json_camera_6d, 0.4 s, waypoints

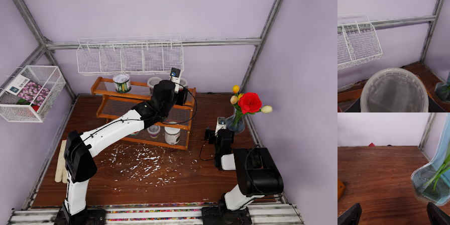R 258 87 928, 15 -49 86, 99 5 -14, 92. L 46 -115 774, 39 -56 73, 91 31 -25, 61. Camera 871, 0 -65 -76
{"right": {"position": [0.258, 0.087, 0.928], "rotation": [-0.021, -0.871, -0.491, 0.989, 0.054, -0.137], "gripper": 0.092}, "left": {"position": [0.046, -0.115, 0.774], "rotation": [0.088, -0.769, -0.634, 0.915, 0.314, -0.254], "gripper": 0.061}}

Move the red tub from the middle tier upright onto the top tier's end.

{"right": {"position": [0.258, 0.087, 0.928], "rotation": [-0.021, -0.870, -0.492, 0.989, 0.054, -0.137], "gripper": 0.092}, "left": {"position": [0.044, -0.121, 0.782], "rotation": [0.045, -0.732, -0.679, 0.925, 0.287, -0.248], "gripper": 0.056}}
